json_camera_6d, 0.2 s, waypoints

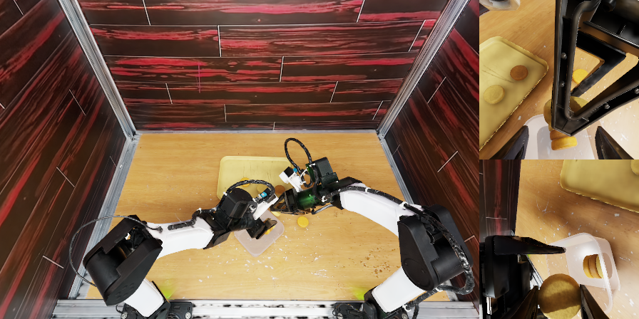R 119 157 837, -80 36 48, 58 26 77, 40. L 88 179 846, 72 3 70, 52 65 -55, 64. Camera 885, -1 -62 -78
{"right": {"position": [0.119, 0.157, 0.837], "rotation": [-0.153, -0.894, 0.421, 0.584, 0.261, 0.769], "gripper": 0.040}, "left": {"position": [0.088, 0.179, 0.846], "rotation": [0.472, -0.756, -0.454, 0.516, 0.654, -0.553], "gripper": 0.064}}

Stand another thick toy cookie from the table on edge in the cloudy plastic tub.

{"right": {"position": [0.114, 0.147, 0.831], "rotation": [-0.157, -0.903, 0.400, 0.553, 0.255, 0.793], "gripper": 0.034}, "left": {"position": [0.100, 0.154, 0.830], "rotation": [0.405, -0.736, -0.542, 0.494, 0.675, -0.547], "gripper": 0.064}}
